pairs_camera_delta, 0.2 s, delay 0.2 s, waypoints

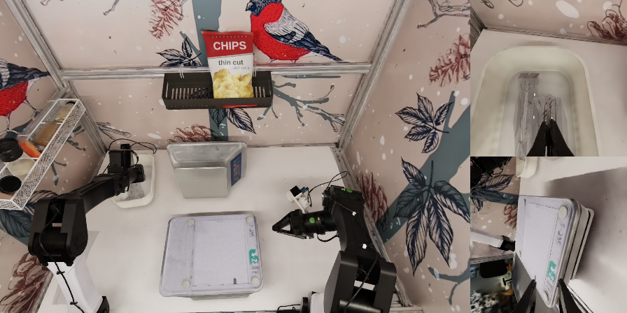R 130 217 758, -84 28 46, 54 41 74, 20. L -404 62 1023, -13 -8 99, 99 -13 12, 2. Camera 900, -1 -67 -74

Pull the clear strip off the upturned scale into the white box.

R: position x=+0 y=+1 z=+0 rotation rx=+0.1 ry=+0.1 rz=-0.1 grip=-1 | L: position x=-2 y=+14 z=+22 rotation rx=+0.3 ry=+0.3 rz=+0.3 grip=-2
